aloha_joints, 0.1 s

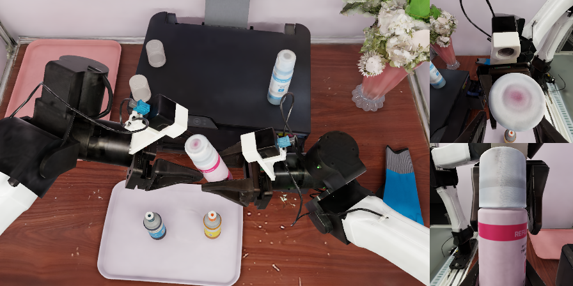R joints 34 79 39 49 -61 10, 220 7 290, -5 100 8, 100 5 -4, 36. L joints -28 77 78 -43 58 36, 226 29 337, -4 -93 -35, -100 3 3, 50. Camera -4 1 830, 46 -1 -89, -1 -100 0
[-0.482, 1.338, 1.364, -0.746, 1.007, 0.629, 0.52, 0.592, 1.385, 0.674, 0.863, -1.056, 0.167, 0.37]

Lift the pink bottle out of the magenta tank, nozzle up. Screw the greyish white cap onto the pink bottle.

[-0.554, 1.214, 1.237, -0.465, 0.808, 0.252, 0.52, 0.681, 1.264, 0.579, 0.769, -0.714, 0.017, 0.33]
